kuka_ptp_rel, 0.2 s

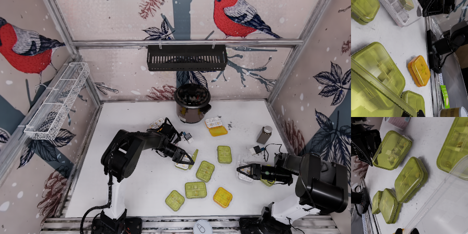R joints -25 90 34 -51 -68 -45, 217 -234 82, 29 89 -35, 34 -44 -83, 6. L joints -28 118 69 -31 73 19, 254 -13 86, -39 -86 -31, -57 -4 82, 6. Camera -133 59 872, 65 0 -76, 0 -100 -1

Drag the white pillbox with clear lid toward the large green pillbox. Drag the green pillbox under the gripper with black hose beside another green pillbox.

R: PTP_REL {A1 -1.24, A2 -5.55, A3 -6.63, A4 4.78, A5 -2.49, A6 4.03}
R: GRIP(1.9)
L: PTP_REL {A1 0.11, A2 1.17, A3 -0.08, A4 4.01, A5 1.80, A6 -2.86}
L: GRIP(2.0)
